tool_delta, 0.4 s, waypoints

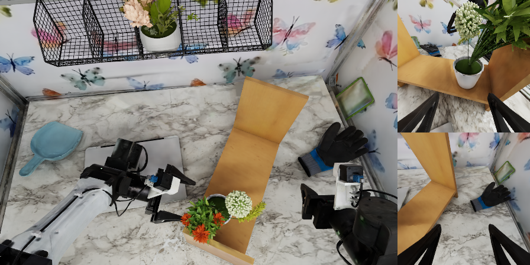R 289 582 164, -2 57 82, 100 0 3, 85. L -31 635 150, 95 27 -19, -19 -2 -98, 87. Camera 767, 0 88 47, 100 0 0

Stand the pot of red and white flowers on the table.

R500500500500500500499 L511508568481502506499
